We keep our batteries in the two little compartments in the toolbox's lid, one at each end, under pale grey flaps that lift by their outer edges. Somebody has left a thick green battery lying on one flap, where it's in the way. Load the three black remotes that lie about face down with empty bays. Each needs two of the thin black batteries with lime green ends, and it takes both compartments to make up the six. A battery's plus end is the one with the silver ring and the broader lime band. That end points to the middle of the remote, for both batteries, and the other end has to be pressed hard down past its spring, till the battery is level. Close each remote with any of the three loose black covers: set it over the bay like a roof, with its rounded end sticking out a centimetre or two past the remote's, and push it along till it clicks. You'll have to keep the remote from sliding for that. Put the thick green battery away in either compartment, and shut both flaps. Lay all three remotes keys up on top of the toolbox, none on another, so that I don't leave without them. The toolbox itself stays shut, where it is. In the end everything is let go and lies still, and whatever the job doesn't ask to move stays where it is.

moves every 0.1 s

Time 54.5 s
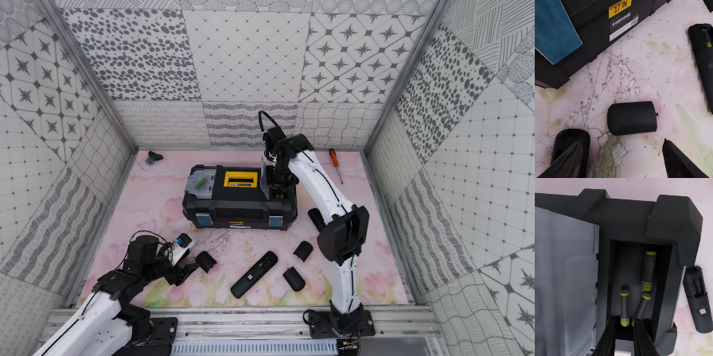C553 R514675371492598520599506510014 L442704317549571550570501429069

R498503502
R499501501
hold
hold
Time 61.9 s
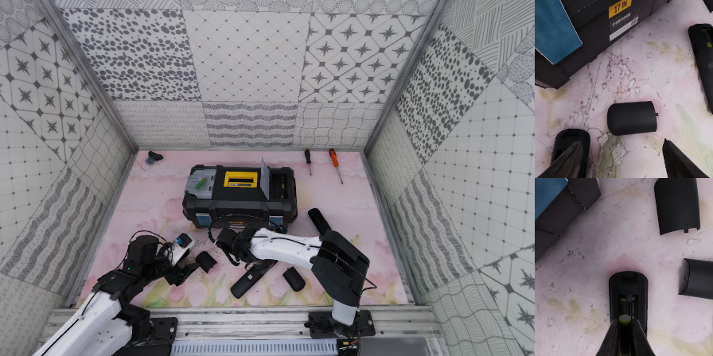C553 R505710321524593527571502430009 L442704317549571550570501429070

R512501497502499495491
R511501497502499495491
R509500498501499496491
R506498500
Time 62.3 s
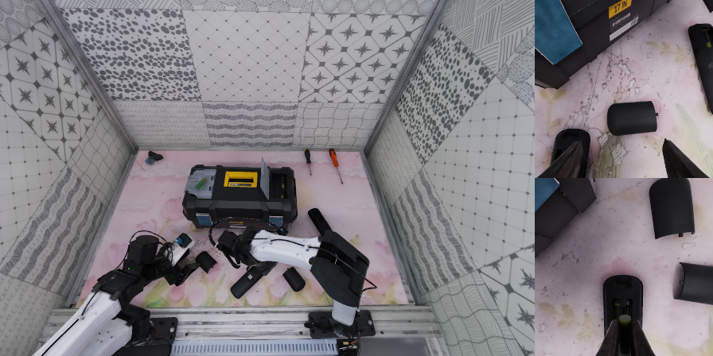C553 R506711320527592528571501430009 L442704317549571550570501429070

R505498500
R504498499
R503498499
R501498499
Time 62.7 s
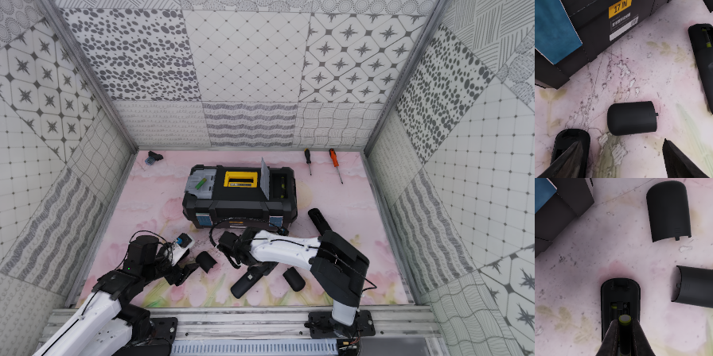C553 R508711320528592528572500430009 L442704317549571550570501429070

R500498500
R500498500
hold
hold
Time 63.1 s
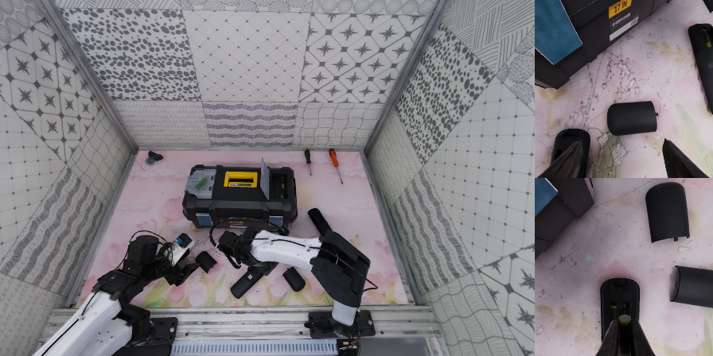C553 R508711320528592529572500430009 L442704317549571550570501429070

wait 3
R500506501
R501512502500502500491
R501517503
R498520503
